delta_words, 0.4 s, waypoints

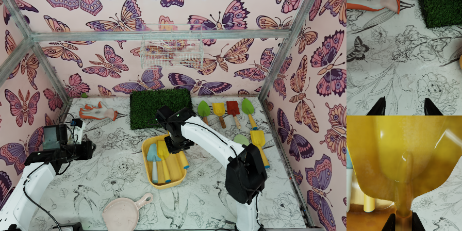R 26 748 427, 5 98 18, 95 -10 31, 18. L -342 724 421, 16 76 63, 99 -13 -9, 46. Camera 888, 0 78 63, 100 0 0

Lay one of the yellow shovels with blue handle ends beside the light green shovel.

R right 156 down 26 away 37 tipnear 5 cw 10 tipright 7 close 18 L right 0 tipaway 0 close 1
